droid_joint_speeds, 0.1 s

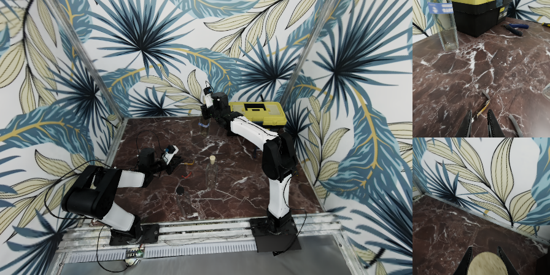R joints 28 115 98 -5 2 0, 540 -24 262, 83 42 -37, 45 -89 0, 27. L joints -13 90 25 38 39 19, 324 117 93, 51 -77 -37, -83 -55 1, 18. Camera -118 2 813, 63 -3 -78, -5 -100 0

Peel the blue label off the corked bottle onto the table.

[0.22, -0.15, 0.08, -0.06, -0.29, -0.15, 1.00, 0.00, 0.00, 0.00, 0.00, 0.00, 0.00, 0.80]
